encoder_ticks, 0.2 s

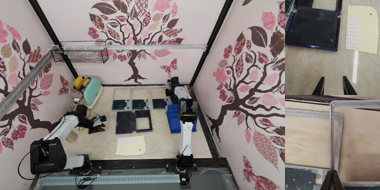R joints -3 135 111 -37 -6 -8, 573 -309 60, 49 8 -86, 13 -99 -2, 5. L joints 5 78 49 -59 37 83, 226 219 112, 9 -60 -80, -98 -18 2, 29. Camera -127 -62 892, 64 0 -77, -2 -100 -1
2020,3579,3313,1632,1977,1961,5,2107,2933,2611,1382,2473,2992,29

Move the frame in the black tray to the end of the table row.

1994,3606,3337,1644,2003,1995,0,2107,2933,2611,1382,2473,2992,28
